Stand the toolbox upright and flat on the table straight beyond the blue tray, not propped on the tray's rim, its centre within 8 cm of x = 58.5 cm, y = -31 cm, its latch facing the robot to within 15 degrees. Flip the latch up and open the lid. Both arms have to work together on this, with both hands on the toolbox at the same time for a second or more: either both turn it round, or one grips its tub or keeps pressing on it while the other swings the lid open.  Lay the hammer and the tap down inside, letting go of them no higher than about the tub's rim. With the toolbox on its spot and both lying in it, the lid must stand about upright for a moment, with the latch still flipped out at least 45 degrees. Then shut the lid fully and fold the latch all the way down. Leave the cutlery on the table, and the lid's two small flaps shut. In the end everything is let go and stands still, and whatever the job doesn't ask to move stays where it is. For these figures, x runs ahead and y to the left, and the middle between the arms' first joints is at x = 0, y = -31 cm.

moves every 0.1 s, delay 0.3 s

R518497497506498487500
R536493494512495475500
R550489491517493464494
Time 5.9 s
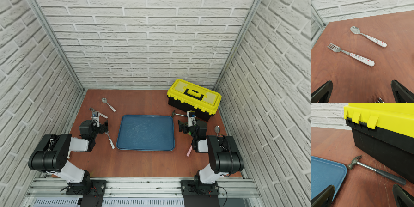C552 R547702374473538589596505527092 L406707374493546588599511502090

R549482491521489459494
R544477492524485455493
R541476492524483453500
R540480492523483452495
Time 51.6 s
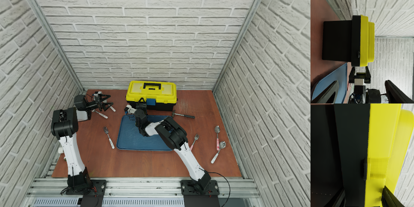C552 R477694406504502600498400502053 L421687407591501540498400505071

R480498483
R480498484
R479498483500497500490
R479499483500497500490
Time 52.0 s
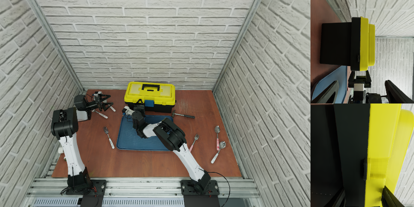C552 R474694403505502600498400502053 L421687407591501540498400505071

R480498485500497500490
R482498487500496500490
R484498489500496500490
R485498490500496500490
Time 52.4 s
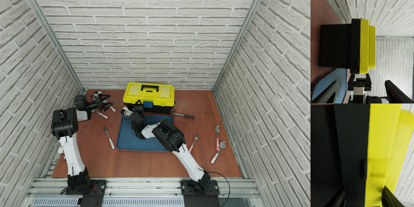C552 R472694401507502600499400502053 L421687407591501540498400505071

R485498490500496500490
R485498490500496500490
R486498491500496500490
R489499494500496500490
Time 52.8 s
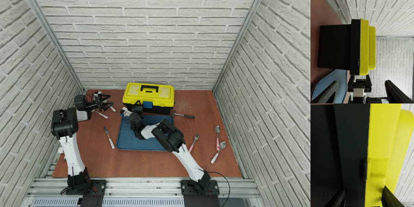C552 R472694401507502600499400502053 L421687407591501540498400505071

R493499497500497500490
R497499500
R498499501
R498499501
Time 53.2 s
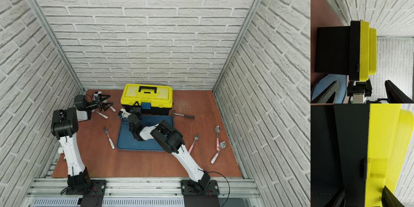C552 R469694398505502600499400503053 L421687407591501540498400505071

R498499501
R498499501
R498498501
R498499501
R499499501
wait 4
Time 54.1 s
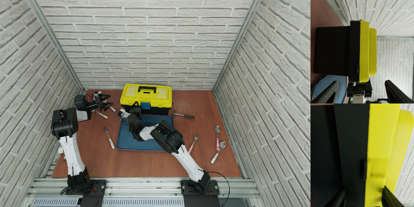C552 R468694398504503600499400503053 L421687407591501540498400505071

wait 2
R501499501500499500490
R501499501500497500490
R501499502500496500490
R502499502500495500490
R503499500500497500490
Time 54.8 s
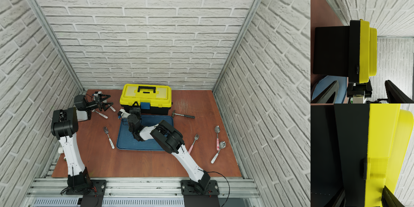C552 R468694398502503600499400503053 L421687407591501540498400505071

R504499499
R504499498500500500524
R505499498500501500524
R505499499500501500522
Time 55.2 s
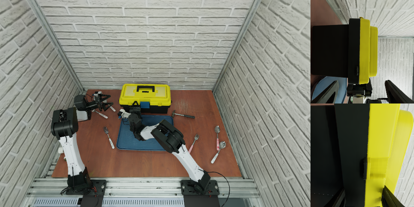C552 R467694399497502600498400502053 L421687407591501540498400505071

R508495500501504502500
R509492501501505502500
R509492501502505502500
R507492501502505502500
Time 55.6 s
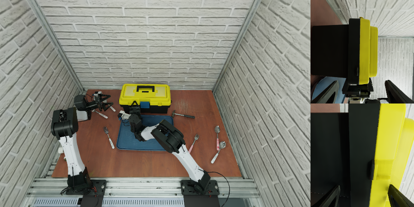C552 R466696398493504600496400504076 L421687407591501540498400505071

R511495497501507502500
R515497492501508502500
R520497490501507502500
R521497490501506502500
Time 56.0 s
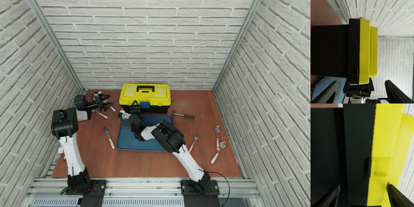C552 R469694398498503600497400503076 L421687407591501540498400505071

R521496494502504502500
R520496498502502502500
R518497501502501502500
R512497502
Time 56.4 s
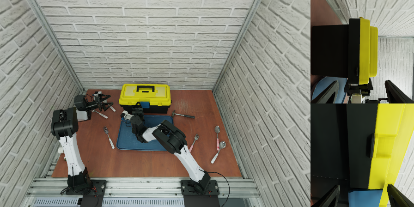C552 R474694395503504600496400504076 L421687407591501540498400505071

R510497503
R509497503
R510498502
R510498503
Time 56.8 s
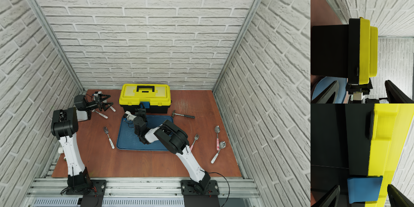C552 R478694394505503600497400503076 L421687407591501540498400505071

R510498503
R508498503
R504498502
R501498502
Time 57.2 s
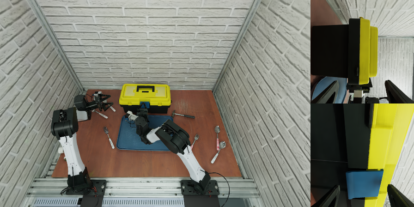C552 R482694394505503600497400503076 L421687407591501541498400505071

R500499502
R500500502
R500500502
R500500502
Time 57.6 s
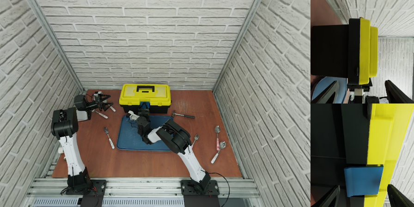C552 R483694394505503600498400503076 L421687407591501541498400505071

R500500502
hold
hold
hold
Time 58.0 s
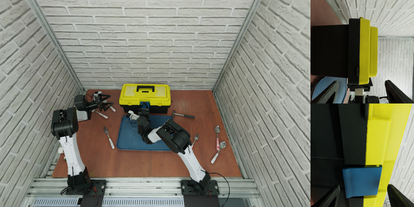C552 R483693395504502600499400502076 L421687407591501541498400505071

hold
R500502502500500500492
R500501505500500500492
R500501505500500500495
R500501504
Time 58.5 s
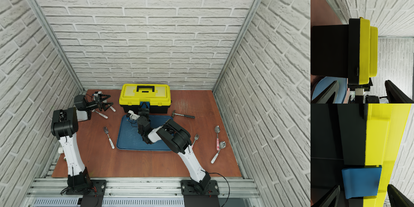C552 R483693395504502600499400502074 L421687407591501541498400505071

R498496502
R497490502
R497485501
R497480501
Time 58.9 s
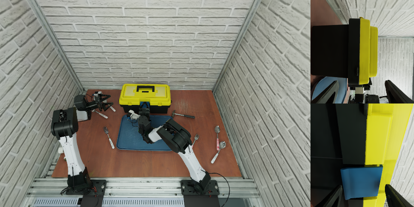C552 R483693396504502600499400502069 L421687407591501541498400505071

R497482502
R497486502
R497486502
R498485502
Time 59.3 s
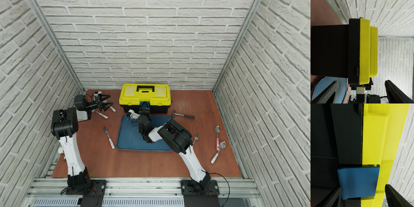C552 R483692395503503600497400504069 L421687407591501541498400505071

R498485502
R498486502
R498486502502501502500
R498486502502501503500
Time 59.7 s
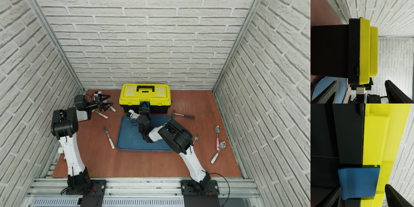C552 R483692395503504600496400504069 L421687407591501541498400505071

R498486501503500503500
R499488500503500503500
R500492500502500503500
R500495500
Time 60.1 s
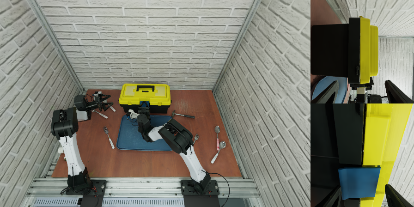C552 R483690396504504600496400504069 L421687407591501541498400505071

R500497500
R499497500
R499497500
R500497500
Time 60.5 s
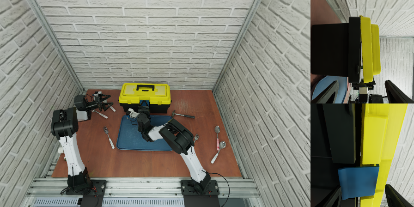C552 R483689396504504600497400504069 L421687407591501541498400505071

hold
hold
hold
hold
hold
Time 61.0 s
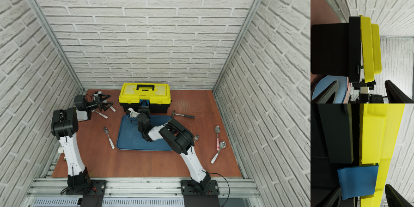C552 R483688396504503600498400503069 L421687407591501541498400505071

R500497500 L502501500
R500494499 L505501501
R500490497 L507501501
R500489495 L509501501
R500490494 L511501502
R499494492497500496500 L511501502
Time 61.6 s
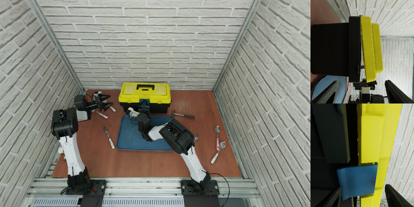C552 R483686396504501600500400501069 L421687407591501541498400505071

R499497491496500495500 L510501502
R498499490495500494500 L510502502
R498499491495499494500 L509502502
R498499493495499493500 L509502502
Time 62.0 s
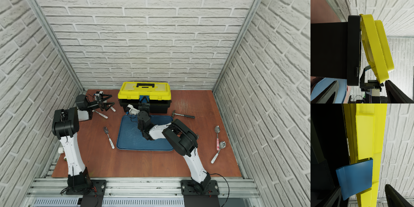C552 R483676395504498600504400498069 L424687407592501540499400505071

R498500500489499493500 L510503503
R498503507484500493500 L510503503
R498499512479500493500 L510503503
R499500513476499493500 L509503503
